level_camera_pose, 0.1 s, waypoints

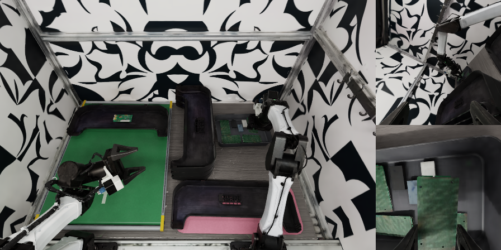R 330 843 633, -9 95 31, 99 10 -3, 47. L -156 615 330, 96 -13 23, 22 89 -40, 72. Camera 911, 1 79 61, 100 -1 0
R583711408491595531599510497047 L461654333596487523522589460072

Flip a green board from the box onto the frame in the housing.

R570699398474592530596529494036
